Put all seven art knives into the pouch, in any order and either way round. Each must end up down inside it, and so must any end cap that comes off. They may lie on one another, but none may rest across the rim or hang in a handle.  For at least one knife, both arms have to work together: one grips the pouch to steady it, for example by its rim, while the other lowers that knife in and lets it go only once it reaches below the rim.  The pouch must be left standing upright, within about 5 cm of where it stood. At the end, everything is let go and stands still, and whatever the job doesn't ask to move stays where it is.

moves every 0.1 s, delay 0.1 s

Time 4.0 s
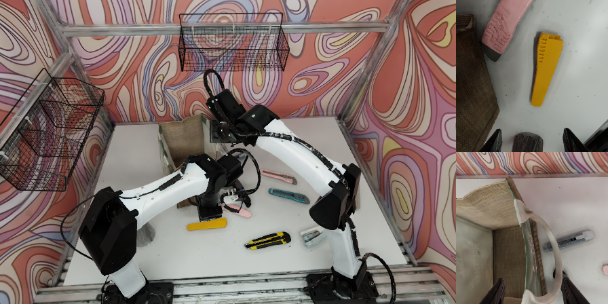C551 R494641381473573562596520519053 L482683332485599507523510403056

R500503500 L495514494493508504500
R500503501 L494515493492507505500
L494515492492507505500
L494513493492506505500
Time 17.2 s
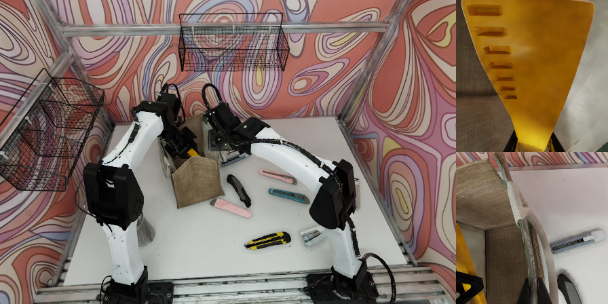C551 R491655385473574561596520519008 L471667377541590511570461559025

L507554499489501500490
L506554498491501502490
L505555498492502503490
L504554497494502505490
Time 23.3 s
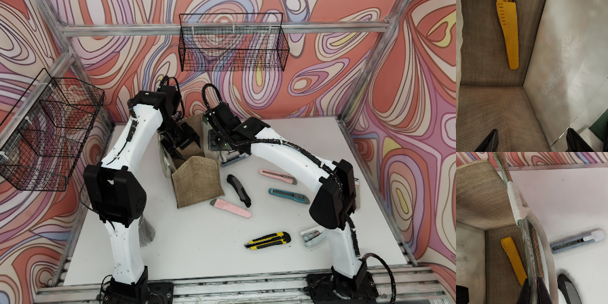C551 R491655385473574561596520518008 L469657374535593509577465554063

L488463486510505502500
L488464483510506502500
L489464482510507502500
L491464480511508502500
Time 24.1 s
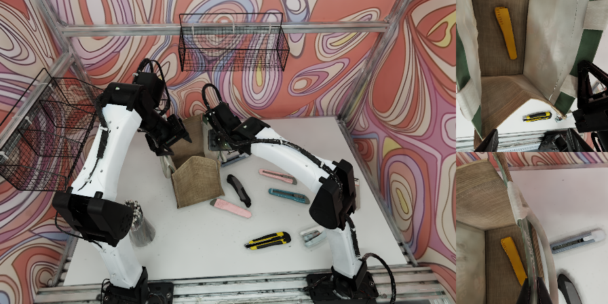C551 R491655385473574561596520518008 L465636363536591523582458539063

L504490470508514506500
L508497467508517506500
L509501465509518507500
L511506464510520507500
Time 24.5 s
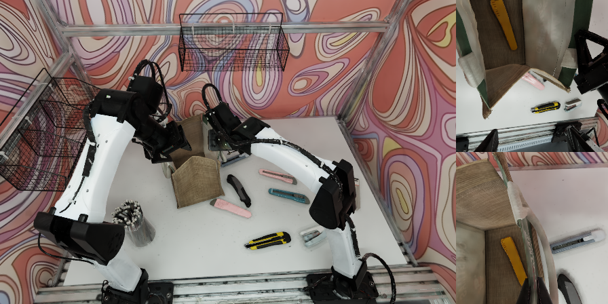C551 R491655385473574561596520518008 L467634350535591522588460524063

L513510466511521507500
L509509480510515505500
L509513484510515505500
L510518484510516505500
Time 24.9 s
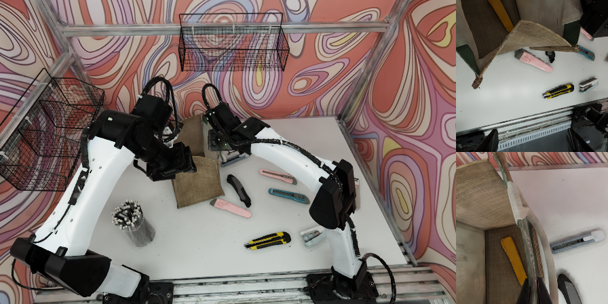C551 R491655385473574561596520518008 L471637339535591521593463507063

L511520483509516505500
L512520482509518505500
L514521484510518505500
L513521486509517505500
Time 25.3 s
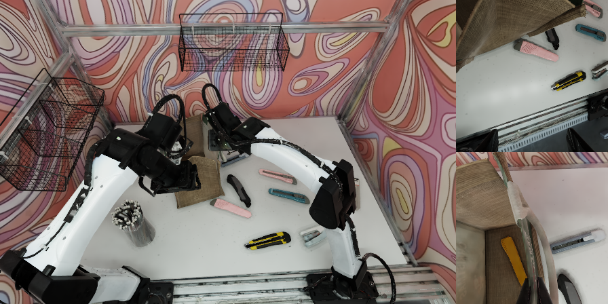C551 R491655385473574561596520518008 L475645330533593518594468488063

L515523486509517505500
L516524487510518504500
L515522490509516504500
L517523491509517504500
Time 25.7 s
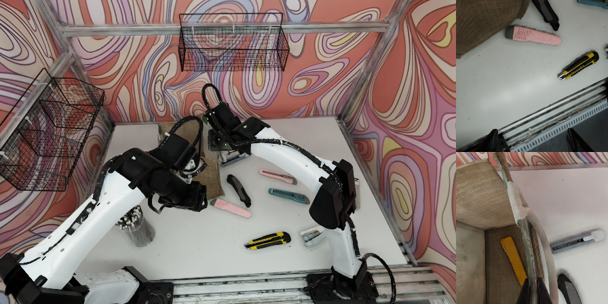C551 R491655385473574561596520518008 L478653323531594514592473472063

L521524493509518504500
L519521494508516503500
L521522495507517504500
L525524497507518505500
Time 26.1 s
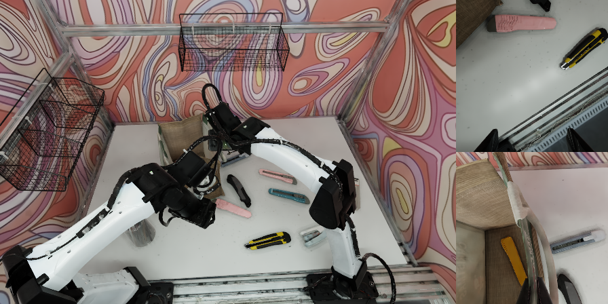C551 R491655385473574561596520518008 L484661318529595512587479456063

L522522498506516505500
L525526498505517506500
L527528499505519506500
L523523499505516504500
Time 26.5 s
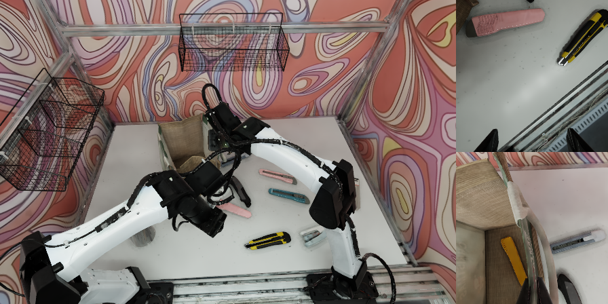C551 R491655385473574561596520518008 L492668315526596509578485439063

L525526499504517505500
L528526500504519506500
L526522501504517505500
L530521501504518505500
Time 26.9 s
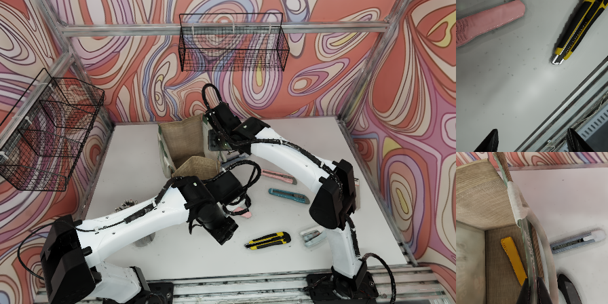C551 R491655385473574561596520518008 L497676313520598505569489428063

L535517503504520504500
L531511504504517502500
L533515503503518504500
L534516502503520505500
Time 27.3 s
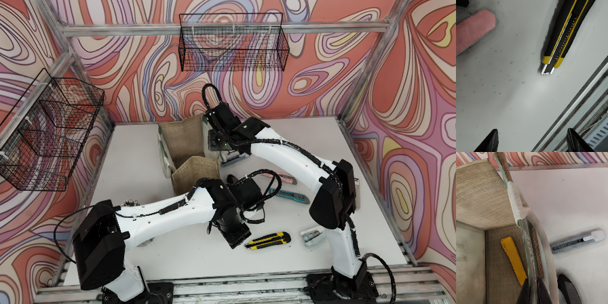C551 R491655385473574561596520518008 L506683313515599502557492418063

L530512501503517505500
L528514500502517506500
L525512500502516507500
L527511500501517507500
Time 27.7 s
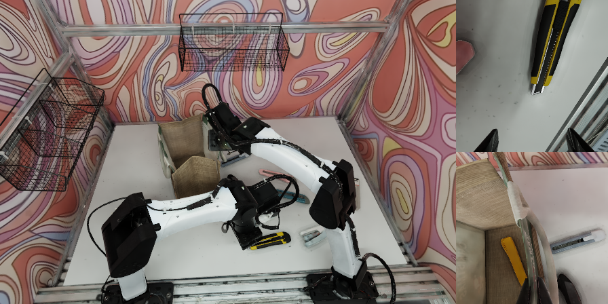C551 R491655385473574561596520518008 L517687314511599500542495409063

L517510499501513506500
L511509497501511506500
L509506498501510506500
L513505498501510505500
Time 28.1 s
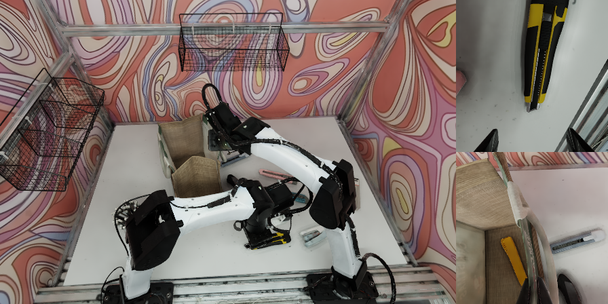C551 R491655385473574561596520518008 L523689314507600499532497405063

L511507498501509505500
L507507497501508506500
L507506498501507506500
L508506498501507505500
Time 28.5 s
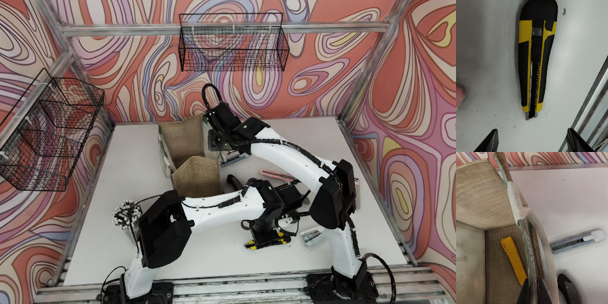C551 R491655385473574561596520518008 L527690314504600499526498404063

L507507497501507505500
L504507497500506505500
L502506498500505504500
L500505498501504503500
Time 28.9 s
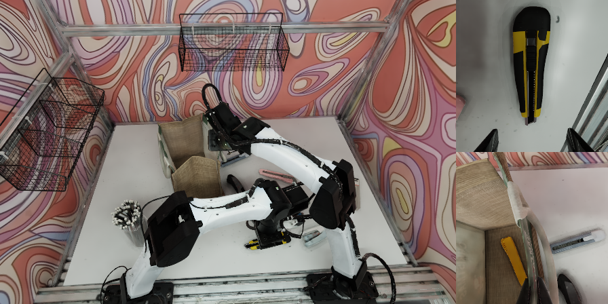C551 R491655385473574561596520518008 L529690314502600498523498403063

L499505498501503503500
L499505499501503503500
L499505498501503503500
L500504499500502502500
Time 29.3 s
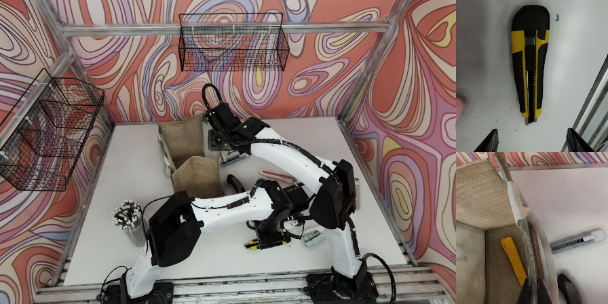C551 R491655385473574561596520518008 L529691313501600499522498402063

L500503499
hold
hold
hold
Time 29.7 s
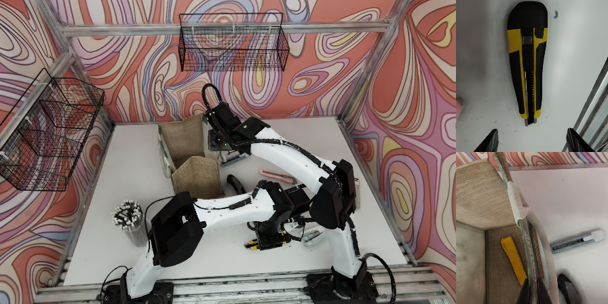C551 R491655385473574561596520518008 L529692313499600498520499402063

L496513501
L491526502500498500500
L491538502
L494541502
L503533504502498496500
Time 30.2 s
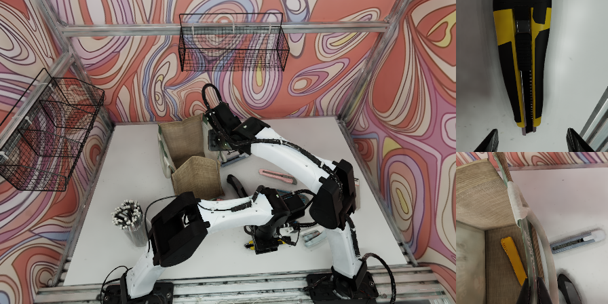C551 R491655385473574561596520518008 L526699312496600497520498402063

L504530505502498497500
L504520505501498497500
L502512504501498498500
L500506503
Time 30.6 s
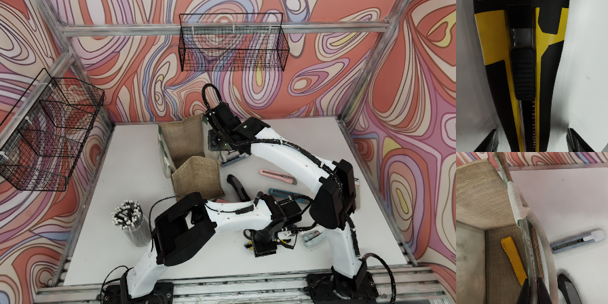C551 R491655385473574561596520518008 L527707312498600499520499402063

L498505502
R500500500500500500540 L497505501500498500493
R500500500500500500540 L496505501500498500493
R500500500500500500529 L496504501499498500486
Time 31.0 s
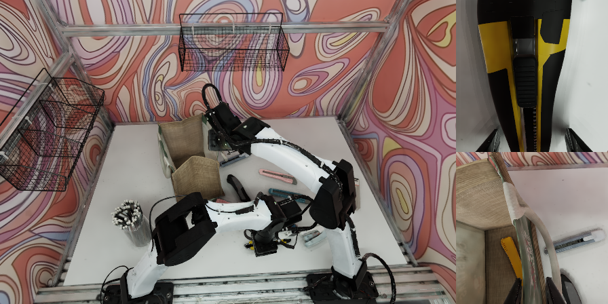C551 R491655385473574561596520518035 L527707313499600499520499402058

R499500499500500500506 L497502501499498500486
L497502501499498500486
L496502500500499501486
L497502499499499501486
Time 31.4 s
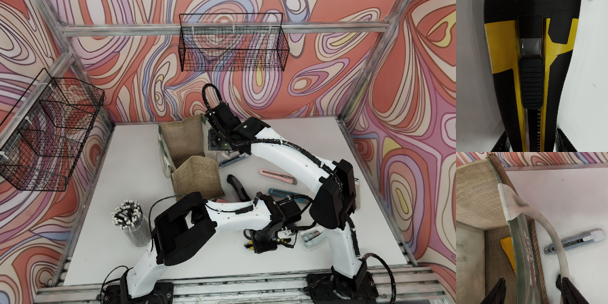C551 R491655385473574562596520518052 L527707313500600500521500402038

L497502499499500501486
L497502499499500501486
L497502499499500501493
L497502499499500501493
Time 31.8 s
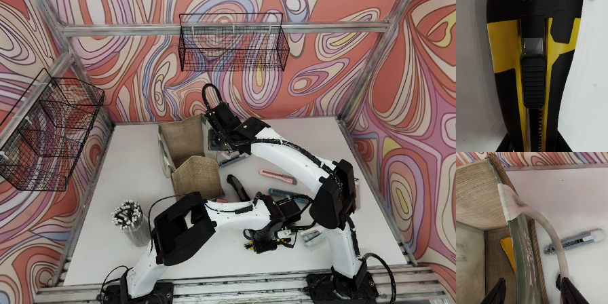C551 R491655385473574562596520518052 L527707314500600500521500402034

R501491496 L498493499499500502493
R503482493 L498484499
R504473491 L496474499500499501490
R504465489 L495465500
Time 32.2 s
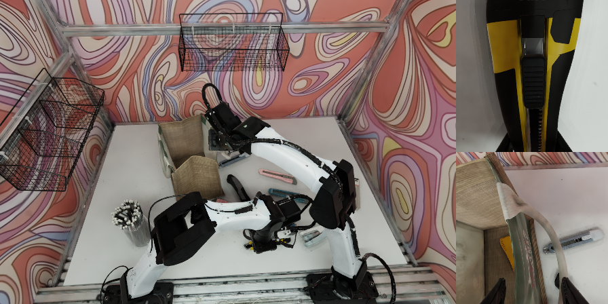C551 R492654384473574561596520518052 L526707313499600499521500402034

R507465487500500500507 L491457501501497497490
R510469484498499499507 L488448502502496494490
R517476484496497497500 L483442504504493491490
R521478484496495496500 L477443503504492490490
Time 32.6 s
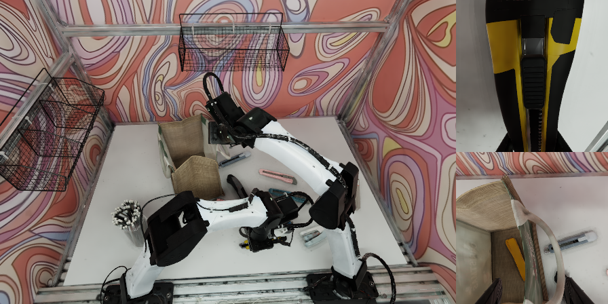C551 R493644383473573562596520518058 L522701313497600499524499403034

R518484487496495497500 L483458501503494492490
R519485488496493497500 L481462501503493492490
R520480490497491497500 L479464501504492491490
R522478489498490498500 L473459502505490490490
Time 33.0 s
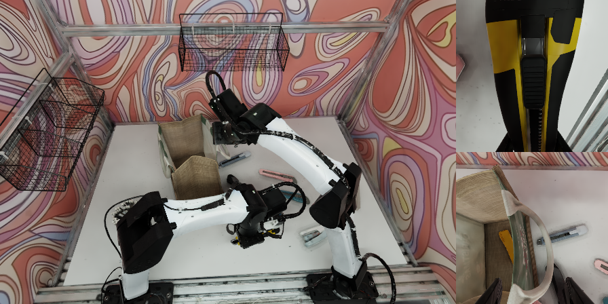C551 R497644381475578558597515520058 L514690313503600501531500405034

R524480489497488497500 L473452505506489488490
R526484488497486496500 L475451506506488487490
R526490488495484494500 L472455505505488488490
R520492488496487496500 L480467503504491491490
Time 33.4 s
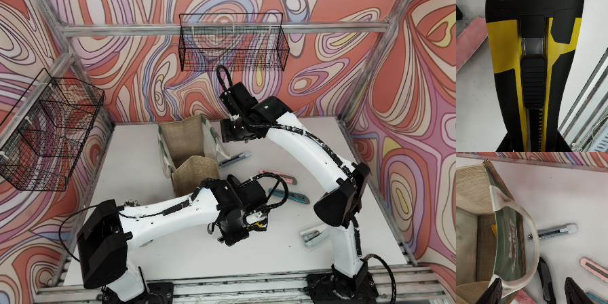C551 R504642381475581554596512527058 L503680313511599506542501409034

R519497488495486495500 L479467503503491491490
R519499488495485495500 L478465505503491491490
R523502488494483494500 L472460506504489490490
R519499488495486496500 L480464504504492491490
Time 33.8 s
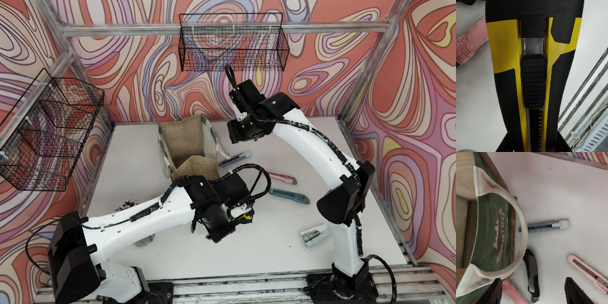C551 R511646382476585546592506538058 L493671315516598511554501416034

R518500488496486496500 L480465503503492490490
R517502487496484495500 L478466505502491491490
R520506488495483494500 L473461508502489489490
R517501490496486496500 L481465504503492490490
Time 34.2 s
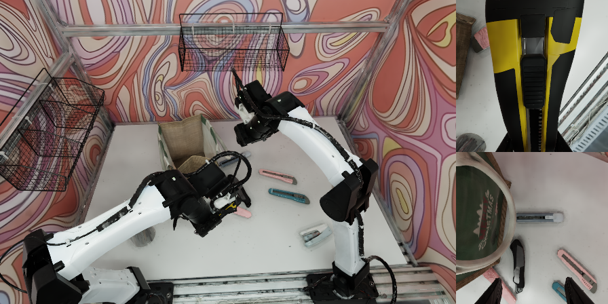C551 R517651382477589539588501548058 L484664317520597514564498423034

R516503490495486496500 L483461505504493489490
R516507489494485496500 L483458509504492488490
R518514490493483495500 L479452514505490487490
R514512490494486496500 L485458510506493489490
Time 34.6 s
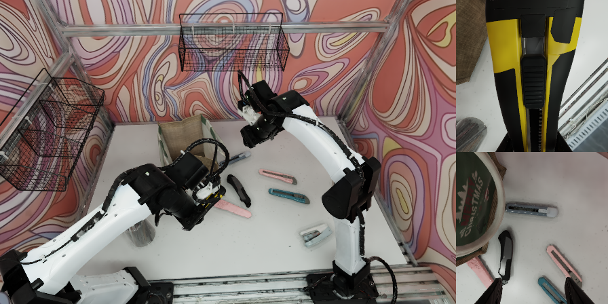C551 R522654383479592534582498557058 L476657320523596517574494433034

R514514491493486495500 L488458510505495489490
R512516491493485495500 L487459514504494489490
R516523492491483494500 L483454521505491488490
R513522492492487495500 L490463516505495491490
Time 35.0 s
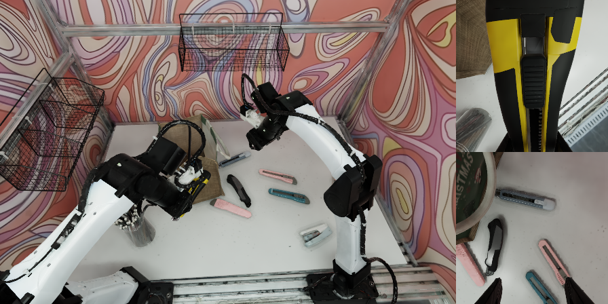C551 R527657383481594530575494565058 L468648325527593523582490444034

R513525492491486495500 L495467518504497491490
R512525491491485495500 L496469524503497491490
R514528492490484494500 L494464533503493490490
R512523492491487495500 L498468526505496492490
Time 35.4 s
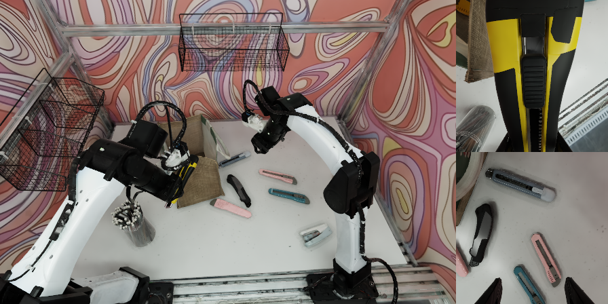C551 R531663384485596524569493572058 L464643331529593524587485452034

R512524491490486495500 L502470526505498492490
R513525491490485495500 L504472529504498492490
R516529491489484494500 L503470539504495492490
R514524490490487496500 L504474531504497493490
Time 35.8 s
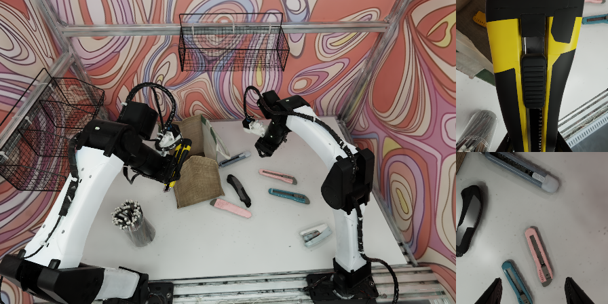C551 R535670385489598518559492580058 L462639341531592525590480460034

R514524490490487495500 L506477530504498493490
R514524490490486495500 L507478532504497492490
R516526491490485494500 L507477539504496492490
R515524491490488495500 L507480532504497493490
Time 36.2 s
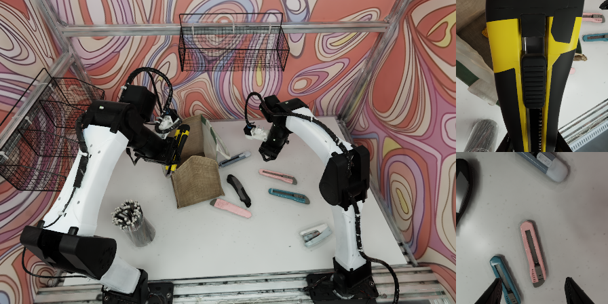C551 R539677385492599512550493587058 L462636352533591526591477465034

R514521491491489496500 L507483527504498494490
R512517491491490497500 L507483521504498494490
R511516490492490497500 L507482521505498494490
R510515490492491497500 L507483519505499494490
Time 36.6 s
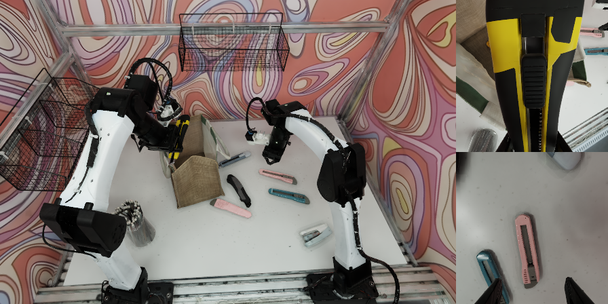C551 R543683386496600508541495591058 L462636362534590526592474470034

R508513489492492497500 L507484516505499495490
R507511490493494498500 L506483513505500495490
R507510490493495498500 L506483512505500495490
R507508490493496499500 L506483511505500495490
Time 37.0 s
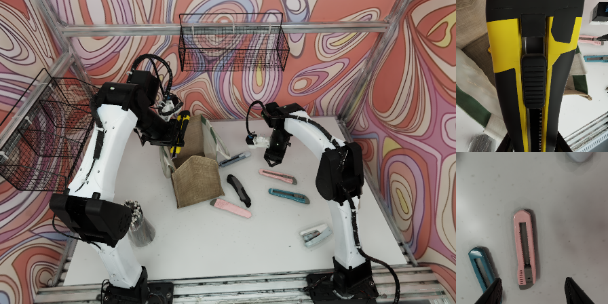C551 R544686386498600505535496593058 L462637366535590526592473472034

R507509490493496499500 L506484511505500496490
R507509490493496499500 L506484511506500496490
R506508489493496499500 L506484509506501496490
R504506489493497499500 L505484506506501496490
